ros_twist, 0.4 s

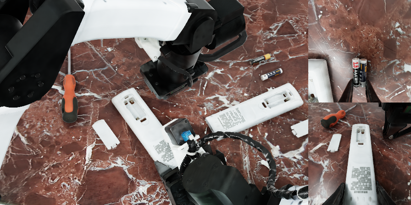R 169 18 19, 58 60 -55, 71 -71 -2, 49. L 308 53 20, 13 14 -98, 70 -72 -2, 19. Camera -107 -4 700, 49 10 -87, 19 -98 0

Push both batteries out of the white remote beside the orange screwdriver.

right_twist: {linear: {x: -0.002, y: 0.003, z: -0.004}, angular: {x: -0.04, y: 0.03, z: 0.02}}
right_gripper: {position: 0.007}
left_twist: {linear: {x: -0.001, y: 0.000, z: -0.019}, angular: {x: 0.00, y: 0.00, z: 0.00}}
left_gripper: {position: 0.016}
